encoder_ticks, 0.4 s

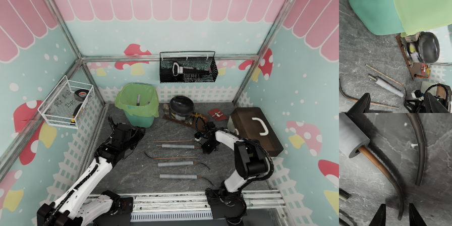R joints 6 95 53 -46 -3 -32, 270 -262 20, 3 6 -100, 63 -78 -3, 27. L joints -27 63 52 -25 1 -67, 310 148 223, 72 -37 -59, 32 -59 75, 69. Camera -108 29 908, 63 -6 -77, -8 -100 2
2115,3129,2653,1523,2009,1678,27,1739,2762,2640,1761,2060,1287,69

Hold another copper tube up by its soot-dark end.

2118,3126,2644,1552,2024,1691,29,1547,2641,2419,1914,1933,918,75
